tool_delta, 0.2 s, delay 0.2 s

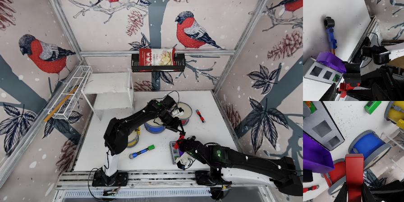R 167 717 288, -39 66 64, -81 -58 12, 21. L 163 675 344, 68 65 -34, 48 -75 -46, 52. Camera 879, 0 76 65, 100 0 0

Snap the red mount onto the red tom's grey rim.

R499501498499500501479 L501496531496500489499
